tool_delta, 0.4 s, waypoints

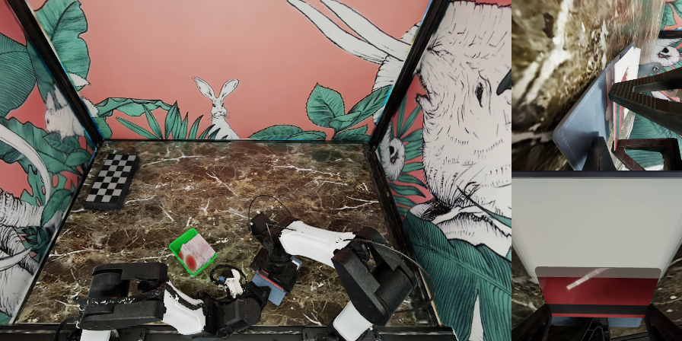R 56 854 288, -9 99 -13, 84 0 -54, 85. L 39 865 260, 61 52 60, 36 -85 38, 0. Camera 881, 1 77 63, 100 -1 0

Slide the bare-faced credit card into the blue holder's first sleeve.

R524499500500512501496 L501496501502500502500
